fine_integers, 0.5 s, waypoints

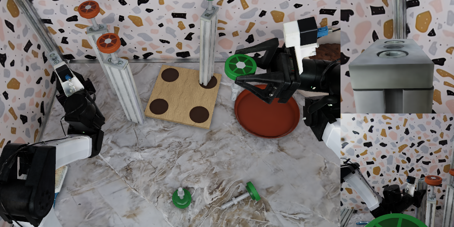R 345 -94 448, 4 99 14, 100 -4 -2, 58. L 495 380 248, 78 60 15, 61 -79 -1, 30. Camera 0 -10 853, 51 10 -85, 6 -100 -8
34469,-9416,44781,-11417,-10655,-12915,5763,49540,37986,24848,-16806,-5655,-19564,3036

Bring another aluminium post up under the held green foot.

34467,-9418,44782,-11415,-10639,-12934,1701,40367,38386,40745,-15160,-4647,-23260,0
